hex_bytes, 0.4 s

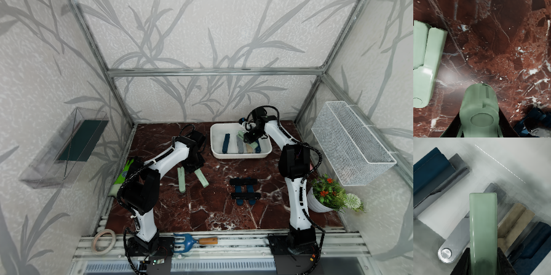R 236 811 659, -26 92 29, 78 2 62, 26. L -59 787 447, 12 99 11, 85 -16 50, 31. Camera 882, -1 77 64, 100 1 0

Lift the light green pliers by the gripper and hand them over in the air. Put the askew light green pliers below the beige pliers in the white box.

7EC8018327FA80C7FD86D800800800800800800B3D
